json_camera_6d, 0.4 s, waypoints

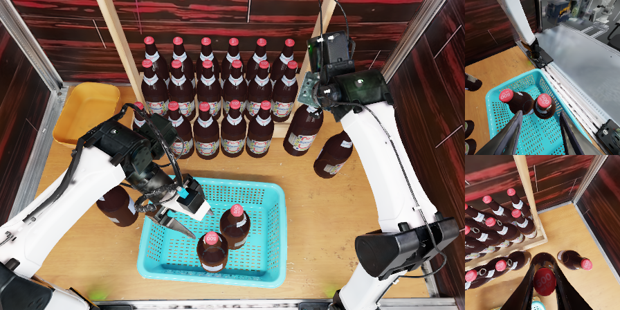R 204 -144 711, 16 -20 97, 95 30 -9, 29. L -67 133 608, 67 67 31, -55 73 -40, 55. Camera 867, 3 -48 -88
{"right": {"position": [0.204, -0.144, 0.711], "rotation": [0.271, -0.932, -0.241, 0.950, 0.299, -0.090], "gripper": 0.029}, "left": {"position": [-0.067, 0.133, 0.608], "rotation": [0.499, -0.094, -0.862, -0.552, 0.732, -0.399], "gripper": 0.055}}

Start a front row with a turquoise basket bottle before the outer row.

{"right": {"position": [0.227, -0.157, 0.725], "rotation": [0.318, -0.894, -0.314, 0.902, 0.388, -0.190], "gripper": 0.000}, "left": {"position": [-0.068, 0.137, 0.609], "rotation": [0.509, -0.105, -0.854, -0.556, 0.717, -0.419], "gripper": 0.056}}
